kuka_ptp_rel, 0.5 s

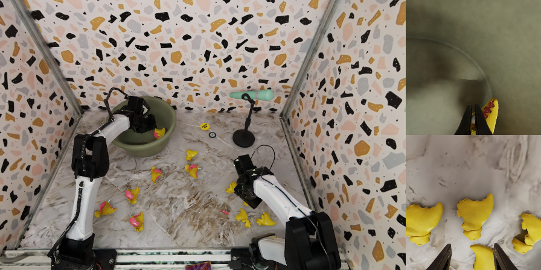R joints 14 71 41 -53 12 59, 205 -290 58, 17 -17 -97, -71 -70 0, 49. L joints -12 142 122 -35 15 -26, 591 138 61, 50 -37 -79, 4 -89 45, 4. Camera -161 -72 876, 65 -4 -76, -2 -100 3

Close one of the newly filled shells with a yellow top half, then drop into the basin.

R: PTP_REL {A1 0.00, A2 0.00, A3 0.00, A4 0.00, A5 -0.17, A6 0.00}
R: GRIP(49.7)
L: PTP_REL {A1 -0.02, A2 0.36, A3 0.79, A4 -0.66, A5 -0.13, A6 0.13}
L: GRIP(14.3)
